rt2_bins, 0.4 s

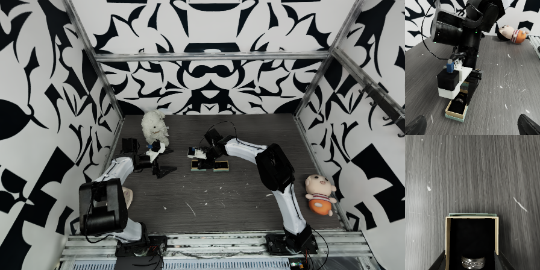R 368 69 30, 1 57 -82, 100 -2 0, 46. L 306 190 178, 23 -95 -23, -97 -25 2, 89. Camera -124 65 886, 63 -1 -78, -1 -100 0

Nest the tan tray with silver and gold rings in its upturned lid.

0 128 127 128 127 128 128 131 128 128 128 128 128 128 1
